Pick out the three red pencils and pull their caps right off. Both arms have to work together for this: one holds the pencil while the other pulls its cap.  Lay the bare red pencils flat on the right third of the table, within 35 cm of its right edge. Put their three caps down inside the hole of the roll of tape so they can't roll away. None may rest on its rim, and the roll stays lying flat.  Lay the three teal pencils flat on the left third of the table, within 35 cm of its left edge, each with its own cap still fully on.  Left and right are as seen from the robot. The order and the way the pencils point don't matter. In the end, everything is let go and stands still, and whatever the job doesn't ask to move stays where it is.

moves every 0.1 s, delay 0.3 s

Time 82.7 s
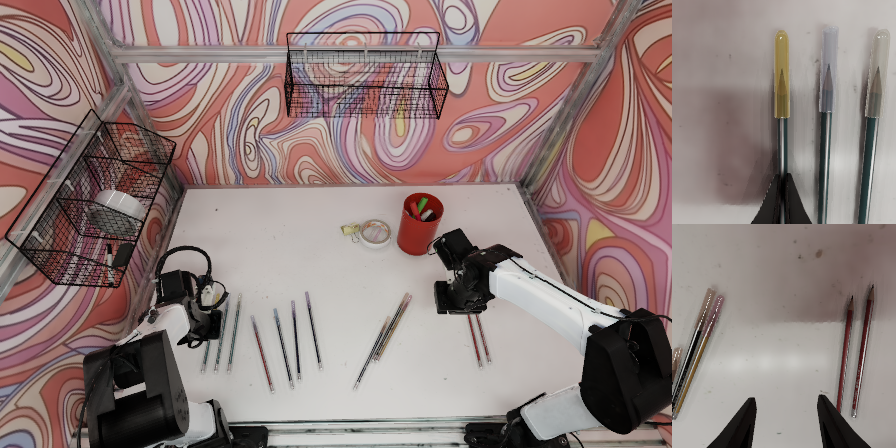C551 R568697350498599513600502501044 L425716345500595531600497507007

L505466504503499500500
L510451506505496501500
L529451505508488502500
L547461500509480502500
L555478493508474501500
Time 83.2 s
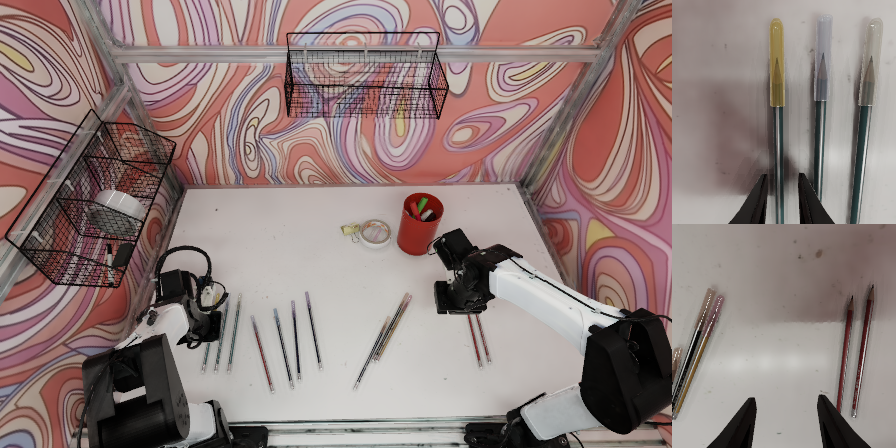C551 R568697350498599513600502501044 L426713344501596529600497507024

L548490489507469500500
L532502491506468501500
L522506496507469501500
L509509501507474501500
L501510505508480501500
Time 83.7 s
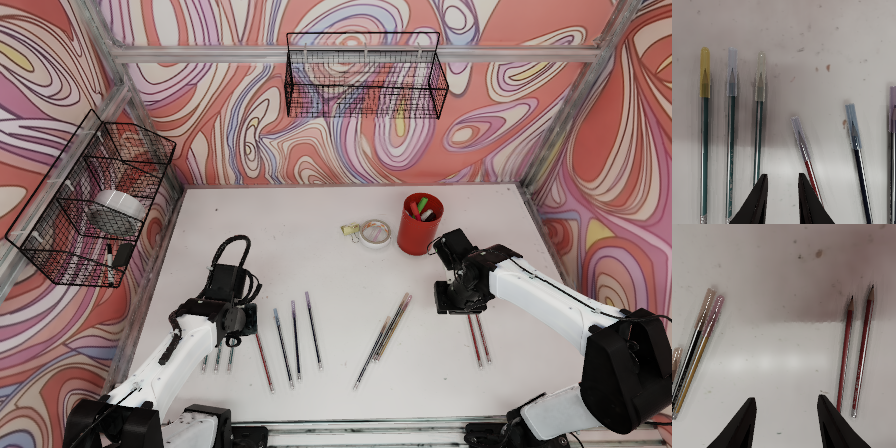C551 R568697350498599513600502501044 L448703343496593537599498516024

L496505508508486501500
L497501510508491500500
L499497512507494500500
L499495511506496500500
L499494509505497501500
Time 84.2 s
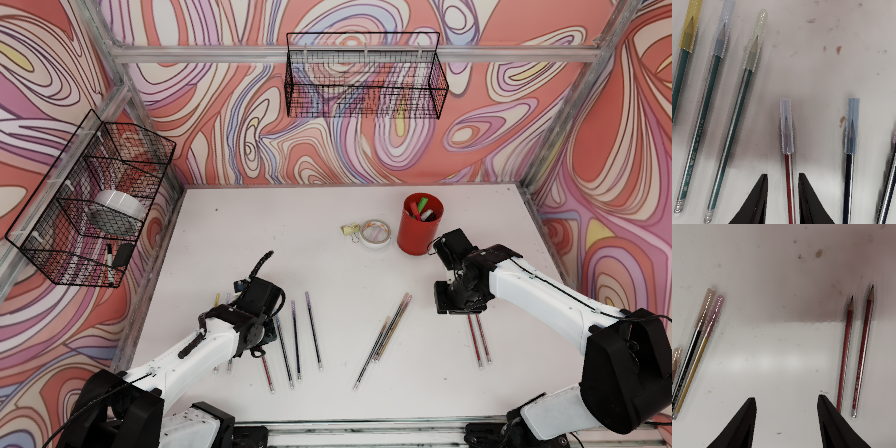C551 R568697350498599513600502501044 L452709340486592537593499537024

L499494508505498501500
L499494507505498501500
L499494507505498501500
L499495506504498501500
L499495504
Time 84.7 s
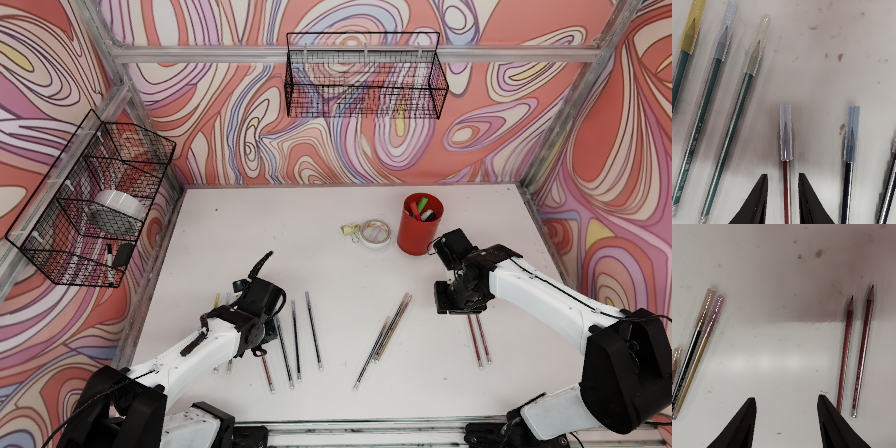C551 R568697350498599513600502501044 L453709341485591538592498539024

L500496503
L500497502
L501497502
L501497502
L501498501
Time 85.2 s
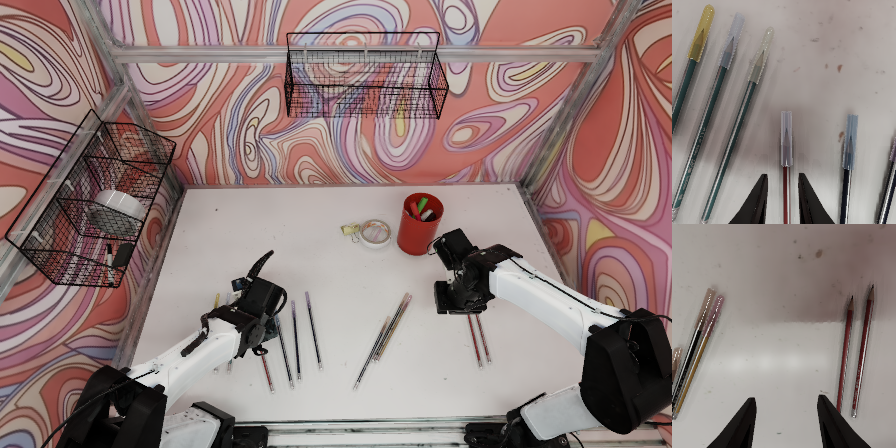C551 R568697350498599513600502501044 L452709342483590540591498541024

L501498501
L501498501
hold
hold
L498502507
L496504514
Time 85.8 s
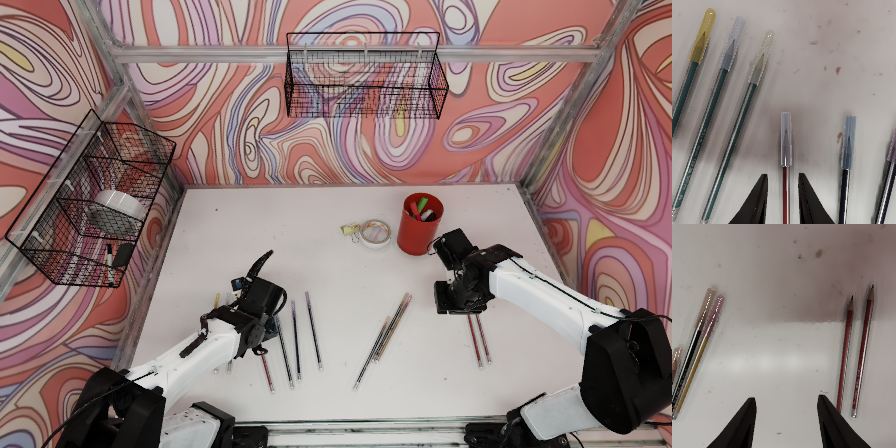C551 R568697350498599513600502501044 L452708342484590541591498541024

L494507521
L494510525
L496512523
L499513521500503498500
L501514515500503498500
L503515510500503498500
L504513505500502498500
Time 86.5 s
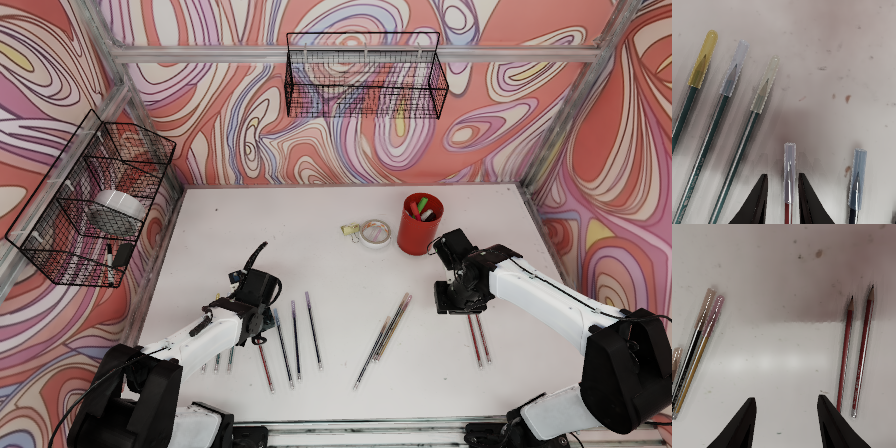C551 R568697350498599513600502501044 L449711348481590540590499543024

L503513501
L501512497
L500512495497502499500
L500512494496502499500
L500511493496502499500
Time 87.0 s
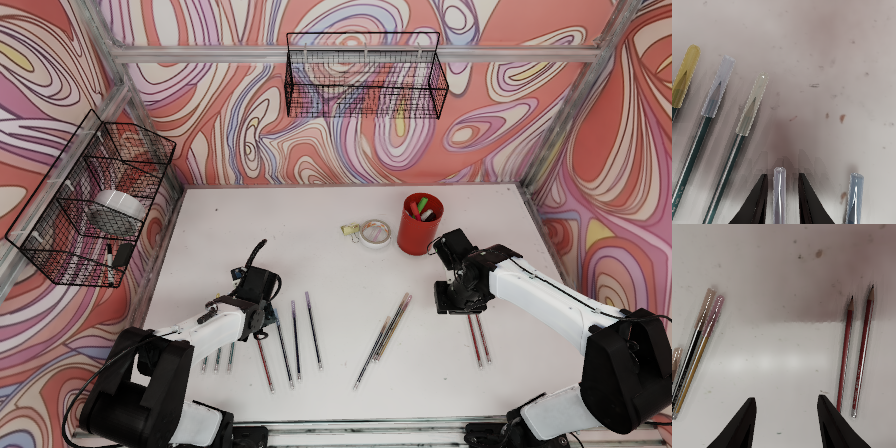C551 R568697350498599513600502501044 L449713353483589543590497543024

L500512493496502499500
L500511493496502499500
L500510494496501500500
L500506496
L500502498
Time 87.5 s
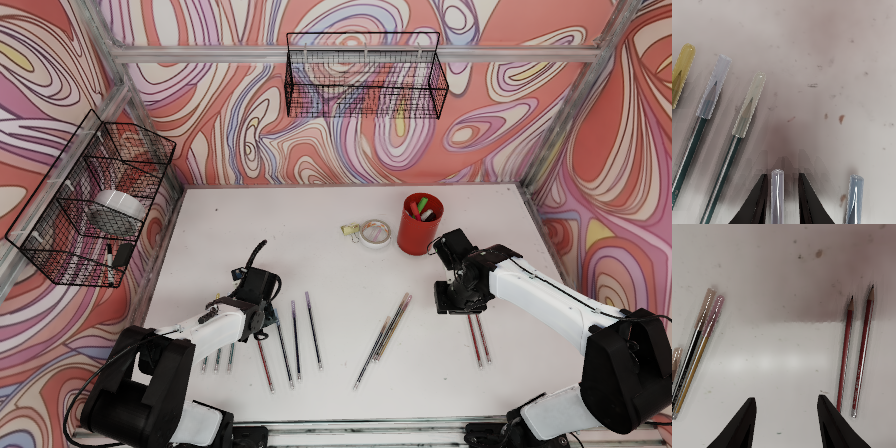C551 R568697350498599513600502501044 L449715352483589543591497542024

L500502498
L500502498
L500502498
L500502498
L500502498
L500501498
L500501498
L500502498
L500501498
L500501498500500500476
L500501498500500500476
L499501498499500500491
L499501498499500500492
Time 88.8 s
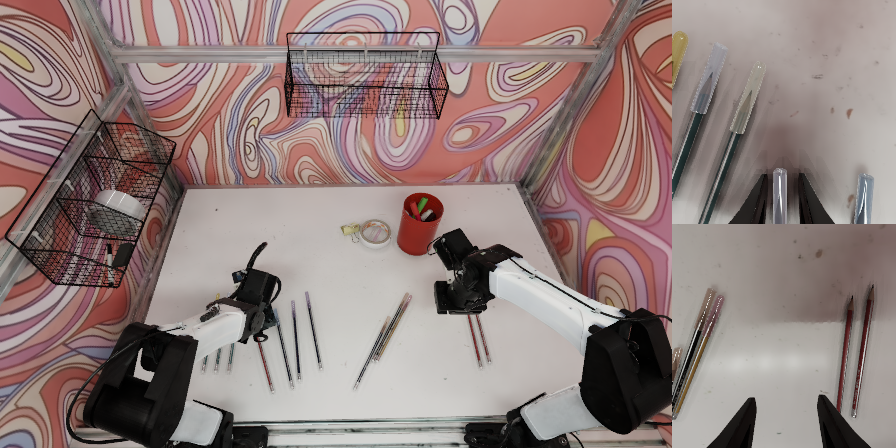C551 R568697350498599513600502501044 L449716352484590541591497542017

L499501498499500500492
L499501498
L499500498
L499500498
L499497498
L499495498
L499485498
L500475499
L500460500
L501447504
R495498500500500502500 L506438509504501497492
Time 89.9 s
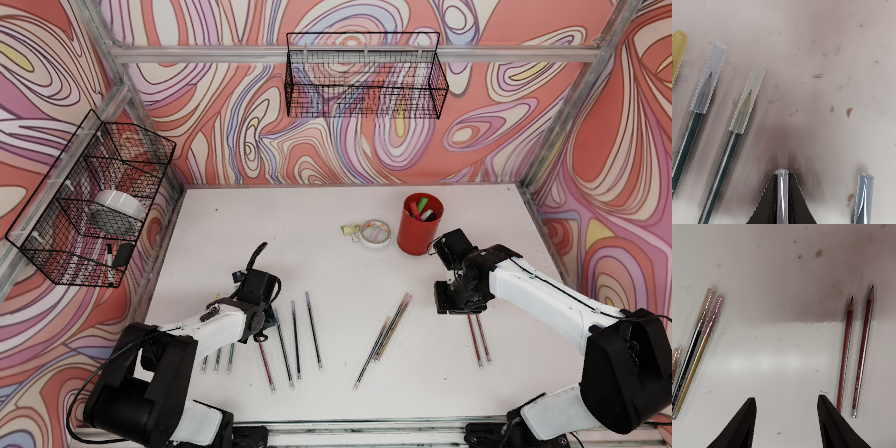C551 R568697350498599513600502501044 L449716351484590540591498541009

R489497500501501505500 L510438508504502496492
R479494501502501510500 L532455514503505489492
R471490502503502514500 L552471521504508482492
R460487504504503520500 L569484528505511476492
R452485505505503525500 L576489534506511472492
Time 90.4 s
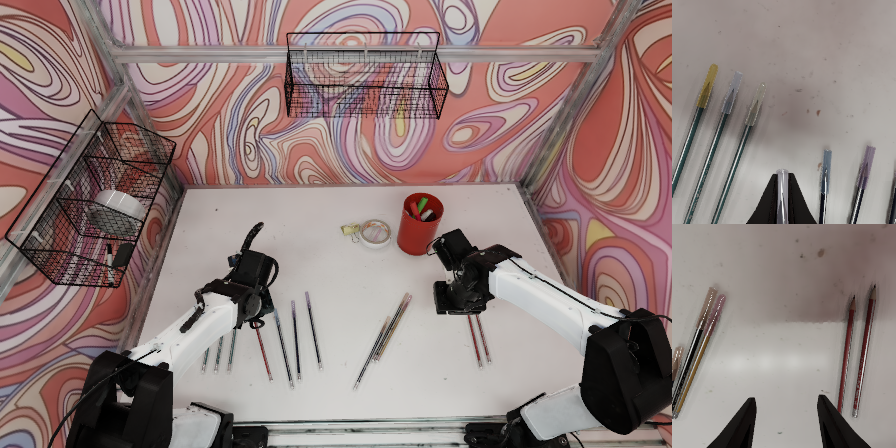C551 R567697350497599513600503501044 L451699353487590541591495540009

R444482506506504529500 L580485541509510469492
R439480507507504532500 L584479546512510467492
R435478508507504534500 L584475548513510466492
R433476510507505535500 L584473548513510466492
R433476512507505535500 L577472545513509468492
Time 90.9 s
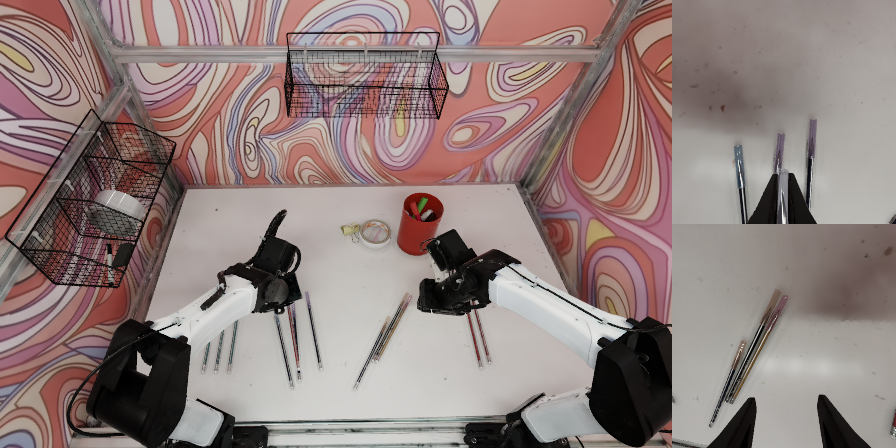C551 R553693349475595518597525500044 L475700360515591539592472528009

R434476514508505534500 L572470542513509470492
R439483517507504529500 L560469536512507474492
R444489520506503524500 L551467532511506478492
R452499523505503518500 L540467527511504482492
R461508521503502512500 L533469522510503485492
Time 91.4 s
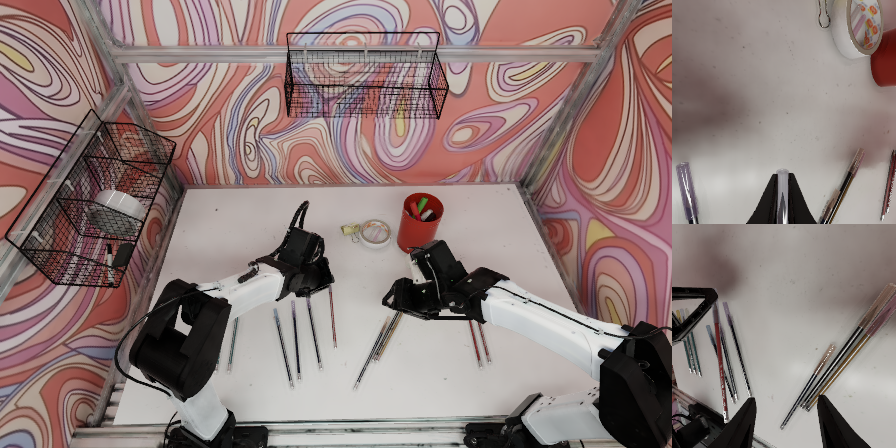C551 R532689350445580525582557499044 L500702372547579540581444516009

R469508518503501509500 L524472517509502489492
R475506517504501507500 L517474515507501491492
R479501516504501506500 L513474514507501493492
R481499515504501505500 L512475513507501494492
R484497513504501504500 L511476512507500494492
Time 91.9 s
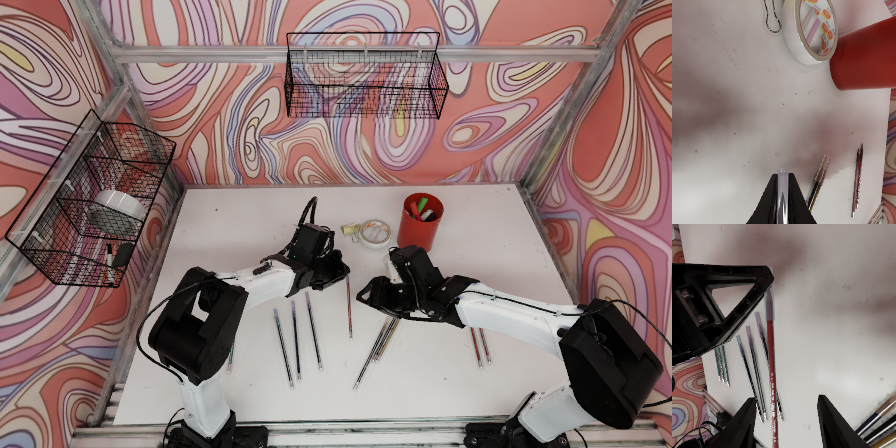C551 R519693354436571528574568498044 L510701377558570541573433511009

R485495513504501504500 L510477512506500495492
R487492513504501504500 L509480510506500495492
R489491513504501504500 L506485507504500497492
R490491512504501504500 L503492502
R491491512504501504500 L501496500
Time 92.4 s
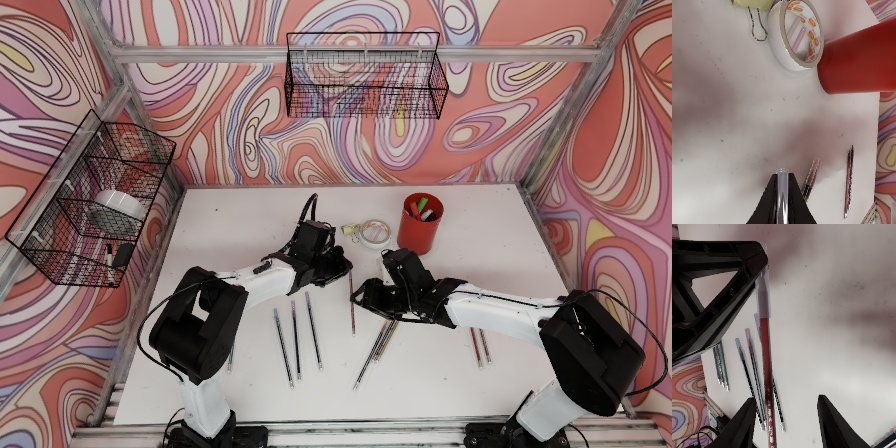C551 R516696355435570528573569498044 L512697380561567543571430509009

R491491511504500504500 L500497500
R491492511504500503500 L500497500
R492493510503500503500 L499498500
R495495507502500502500 L499498500
R498497503 L499498500
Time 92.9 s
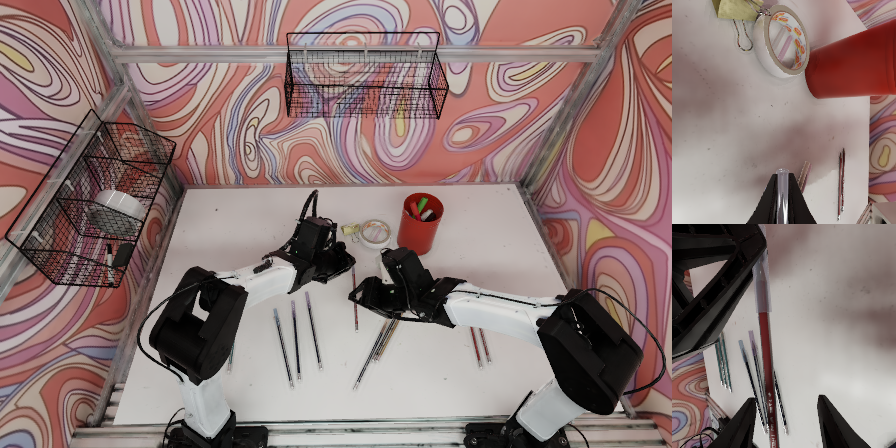C551 R515695356434569529572570498044 L513695381562564544569428507009

L499498500
hold
hold
hold
hold
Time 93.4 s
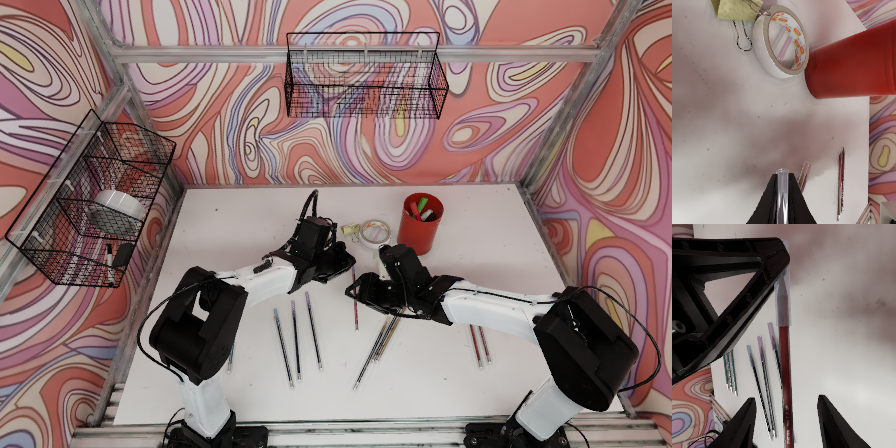C551 R513693358432567531570571500044 L514695381562564544569428507009

hold
hold
hold
hold
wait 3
R500501500500500500460
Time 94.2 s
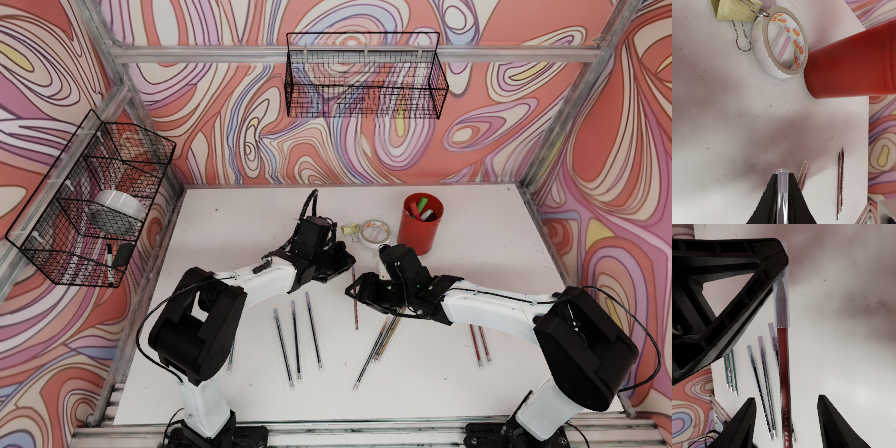C551 R513693358432567531570571500044 L513695381562564544569428507009

R500501500500500500460
R500501500500500500476
R500501500500500500495
hold
hold
R500501495 L500500508
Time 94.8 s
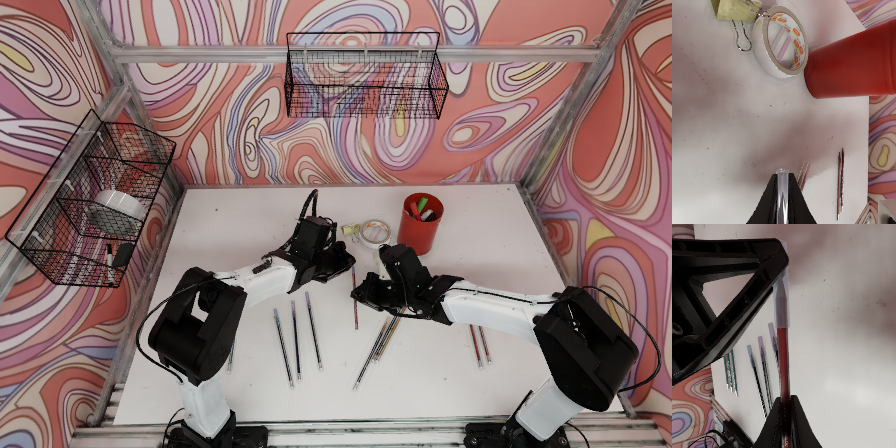C551 R513693358432567530570571500006 L513695381562564544569428507009

R500500491 L500500516
R501501488 L501501525
R502503482 L502503532
R502505475 L502505540501500500492
R503506475 L506506540502503502492
R517506478497500495496 L517506540508509512492
R530504483499501492496 L523511538512513523492
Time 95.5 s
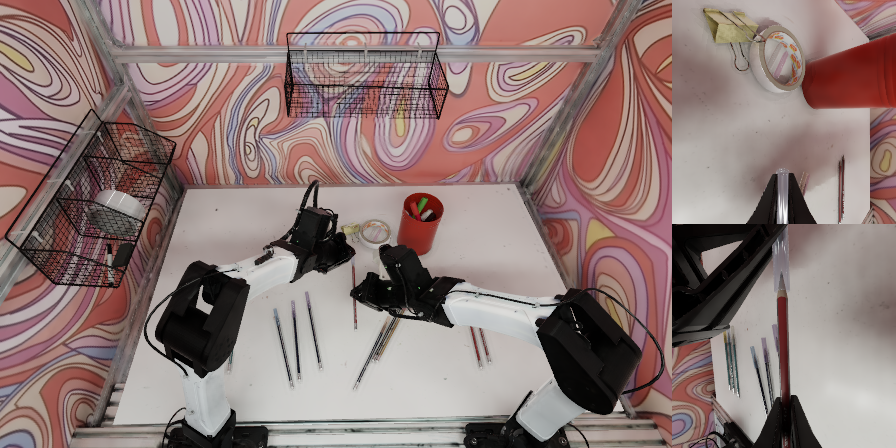C551 R512692357432566533570572502006 L513693390561565546570429506009

R551501488500501487496 L526520537515516533492
R567504489501500483496 L527526534517518540492
R582509490500500478496 L524533531517517542492
R588514486498498475496 L517537531517516543492
R590517482497496472496 L510548527513513540492
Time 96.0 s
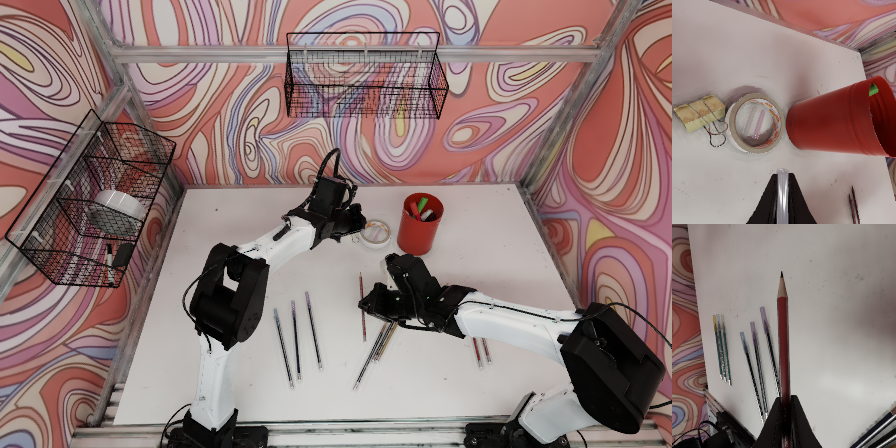C551 R522691352437571532575567500006 L525684409556564553581445480009

R591518480496495471496 L506557524510511536492
R590519477496495471496 L499563514504507528492
R589518476495494471496 L495563507499504520492
R588517476495494472496 L493554501497502514492
R587516476494493472496 L495541502497501509492
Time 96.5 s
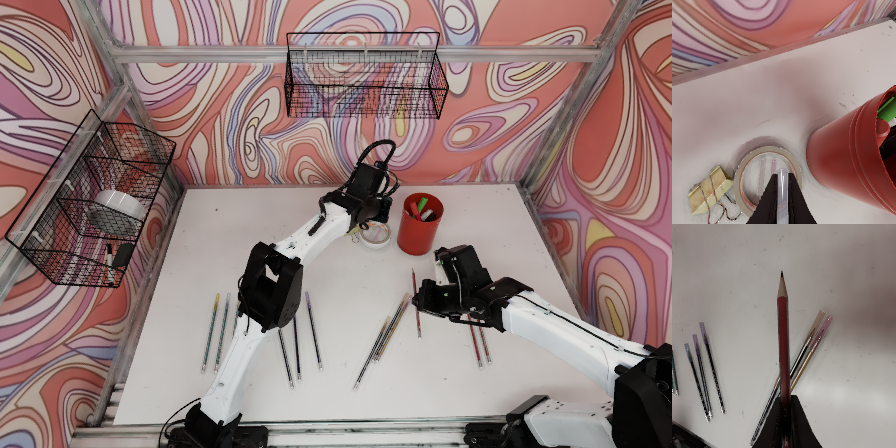C551 R552692353457583536588547498006 L534687421541568560589483458009

R584517476494493473496 L497530502498500506492
R579518477494492474496 L498527501498500504492
R558530479495492480496 L497527500497500504492
R538541482495491486496 L497528499497500504492
R517544486497492491496 L498528499497500503492
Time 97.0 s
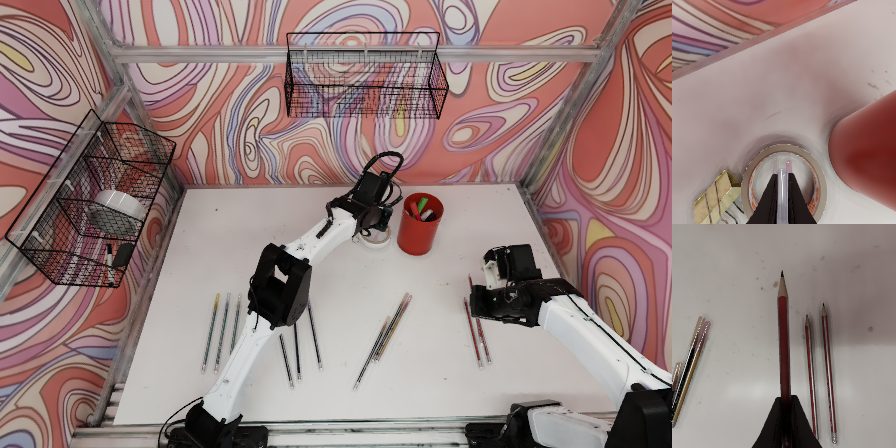C551 R589696350488593534599514494006 L534696422535572560589494456009

R507539494499494495496 L498528499497500503492
R503528500502496497496 L498527499497499503492
R503520503503498498496 L498523499497499503492
R502515502 L498514499
R502513500 L499504499
